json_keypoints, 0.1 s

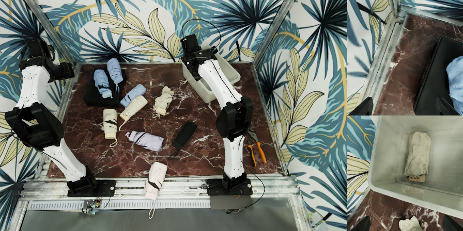R 522 -161 215, 61 -14 -78, -68 -60 -43, 83. L 489 463 199, 55 18 -82, 31 -95 -1, 73. Camera -98 -43 881, 47 -2 -88, -1 -100 1
{"right": {"points": [448.2, -144.3, 308.0, 556.8, -130.0, 236.8, 487.1, -191.3, 192.6]}, "left": {"points": [423.1, 441.4, 296.9, 502.8, 419.0, 198.3, 474.3, 507.5, 199.0]}}

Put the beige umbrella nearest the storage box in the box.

{"right": {"points": [383.0, -102.2, 327.8, 482.5, -89.4, 245.4, 417.4, -157.9, 215.7]}, "left": {"points": [423.1, 441.4, 297.0, 503.0, 418.8, 198.6, 474.3, 507.8, 199.2]}}
